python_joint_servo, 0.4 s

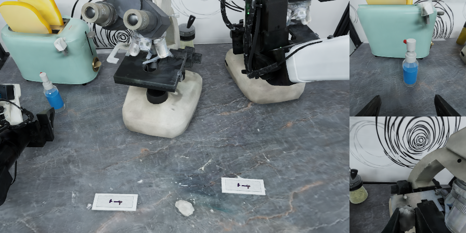R joints 19 106 67 22 30 -3, 526 -200 206, 95 -18 -24, -14 -97 20, 23. L joints 8 105 18 74 12 3, 393 327 76, 97 -7 -23, -7 -100 1, 72. Camera -59 3 553, 66 -1 -75, -4 -100 -2
right.servo_j([0.332, 1.844, 1.168, 0.376, 0.515, -0.045])
right.gripper.move(0.023)
left.servo_j([0.147, 1.837, 0.313, 1.287, 0.213, 0.056])
left.gripper.move(0.072)

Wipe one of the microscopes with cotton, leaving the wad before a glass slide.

right.servo_j([0.316, 1.735, 1.128, 0.330, 0.377, -0.035])
right.gripper.move(0.015)
